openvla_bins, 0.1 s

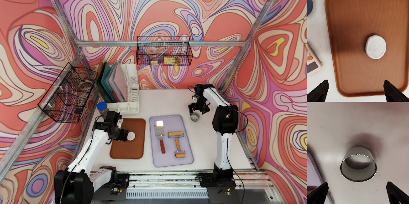R 326 87 966, 1 69 72, 100 -8 6, 91. L -215 215 812, 4 39 92, 99 8 -8, 84. Camera 870, -1 -64 -77

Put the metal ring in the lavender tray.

128 134 134 128 128 128 254 128 128 128 128 128 128 234
